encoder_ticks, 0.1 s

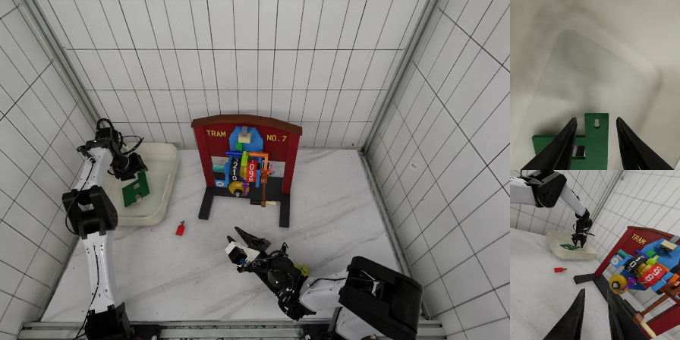R joints 61 83 15 72 18 -33, 227 -7 183, 73 68 6, 55 -64 53, 28. L joints 13 151 145 -65 15 -15, 570 402 49, 36 -17 -92, 38 -87 32, 54. Camera -120 -62 880, 64 0 -76, 0 -100 0
2738,2996,2222,2866,2251,1669,28,2201,3768,3700,1305,2216,1879,54

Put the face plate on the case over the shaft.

2738,2996,2222,2866,2251,1669,29,2200,3773,3696,1312,2214,1880,54
